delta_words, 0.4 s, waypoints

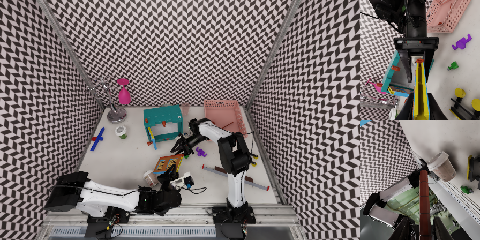R -38 720 373, -84 31 -44, 46 84 -30, 33. L -32 691 282, 28 20 94, 46 83 -31, 14. Camera 878, -1 77 64, 100 1 0

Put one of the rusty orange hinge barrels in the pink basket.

R left 7 down 8 near 8 tipnear 1 open 1 L right 0 tipaway 0 close 14
